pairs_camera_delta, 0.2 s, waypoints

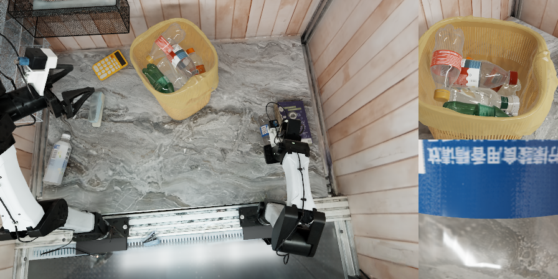R 239 52 1031, -4 8 100, 98 -17 5, 29. L -308 -140 647, 68 -50 53, 69 68 -24, 80. Camera 1075, 0 -26 -97

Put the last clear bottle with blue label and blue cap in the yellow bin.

R: position x=-11 y=-9 z=-53 rotation rx=+0.9 ry=-1.2 rz=-6.4 grip=-24 | L: position x=+0 y=+0 z=+0 grip=-1
